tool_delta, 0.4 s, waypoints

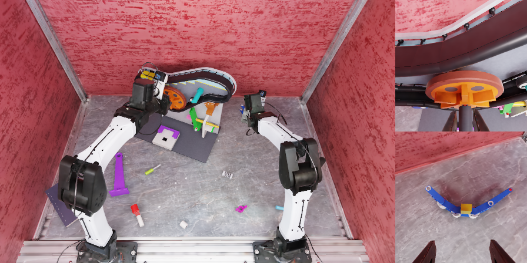R 282 845 675, 25 70 67, 94 -2 -33, 57. L -108 701 645, 33 49 80, 92 0 -38, 19. Camera 962, 2 82 57, 100 -3 0

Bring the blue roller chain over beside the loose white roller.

R505502528497498506499 L500500500500500500501
